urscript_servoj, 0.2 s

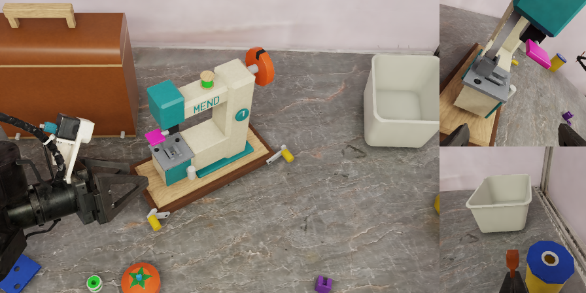R joints -36 52 6 31 -30 -7, 278 -402 138, 97 -9 -24, -10 -99 -2, 2. L joints -11 94 23 55 49 -21, 321 112 122, 47 -86 -19, -67 -49 56, 75. Camera -29 0 681, 59 -4 -81, -2 -100 4
servoj([-0.6362, 0.9133, 0.0979, 0.5342, -0.5283, -0.1234]) # right
rq_move(249) # right
servoj([-0.1850, 1.6454, 0.4043, 0.9522, 0.8606, -0.3680]) # left
rq_move(48) # left

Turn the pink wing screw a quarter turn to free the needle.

servoj([-0.7472, 1.0337, 0.1510, 0.6015, -0.5938, -0.1683]) # right
rq_move(255) # right
servoj([-0.1778, 1.6445, 0.4406, 0.9085, 0.8537, -0.2070]) # left
rq_move(45) # left
